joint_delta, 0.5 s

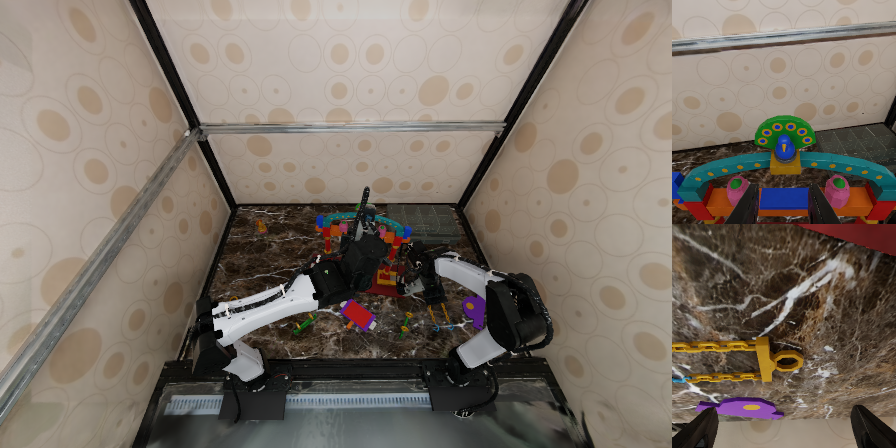R joints 20 91 54 -56 22 -74, 252 -287 68, 7 -37 -93, 100 6 5, 84. L joints -65 85 81 -11 -56 -9, 295 -14 394, 97 -16 -16, -17 -98 -5, 29. Camera -126 71 897, 65 -2 -76, -2 -100 0

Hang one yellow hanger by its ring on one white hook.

R485512481541497478501 L500500500500500500501
